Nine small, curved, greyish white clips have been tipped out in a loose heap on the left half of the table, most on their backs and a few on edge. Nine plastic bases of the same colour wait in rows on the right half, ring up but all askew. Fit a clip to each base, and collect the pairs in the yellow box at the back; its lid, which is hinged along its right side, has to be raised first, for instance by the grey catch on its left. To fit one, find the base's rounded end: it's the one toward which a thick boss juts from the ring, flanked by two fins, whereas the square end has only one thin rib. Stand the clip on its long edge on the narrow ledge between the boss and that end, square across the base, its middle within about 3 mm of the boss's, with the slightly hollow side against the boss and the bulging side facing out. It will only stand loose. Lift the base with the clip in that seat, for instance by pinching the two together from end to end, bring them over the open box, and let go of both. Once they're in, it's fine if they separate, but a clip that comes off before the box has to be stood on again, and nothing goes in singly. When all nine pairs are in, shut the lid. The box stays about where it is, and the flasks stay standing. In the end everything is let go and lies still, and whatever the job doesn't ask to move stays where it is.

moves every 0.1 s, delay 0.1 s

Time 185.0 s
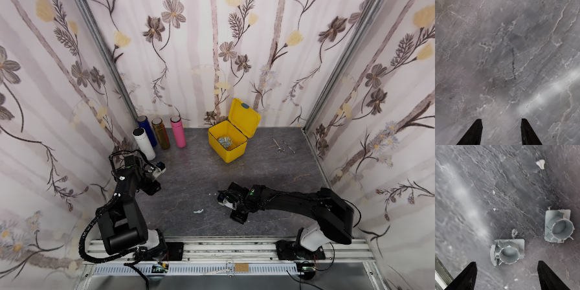C551 R527716323482598506538501593065 L428707351519594528582500443041

hold
R500505499
R500509499
R500513499
R502516498
R504518497
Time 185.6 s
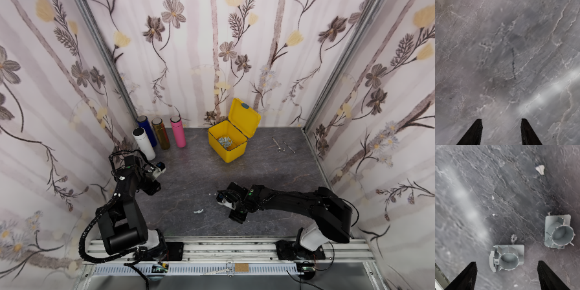C551 R525717324481598507538501593065 L428707351519594528582500443041

R505518496500501499500
R505513496
R505509497
R505506498
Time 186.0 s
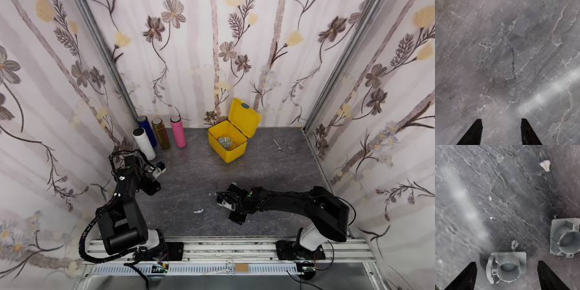C551 R525721324481598507538501593065 L428707351519594528582500443041

R506506497
R507506496
R507506496
R506505496
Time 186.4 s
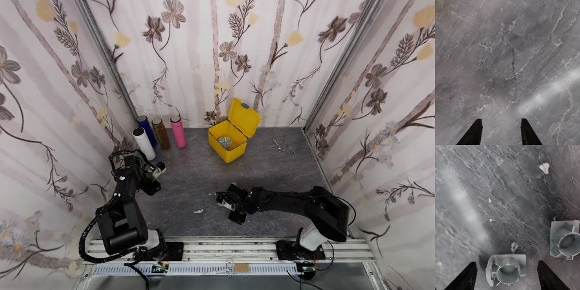C551 R525721324480598507538501592065 L428708351519594528582500443041

R504503498
R502501498
hold
hold
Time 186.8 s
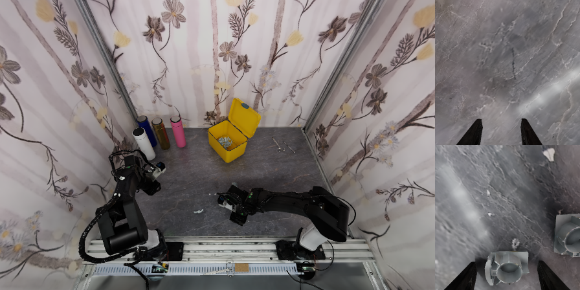C551 R527722323482598506539501592065 L428708351519594528582500443041

hold
hold
hold
R500499500500500500470
R500499500500500500470
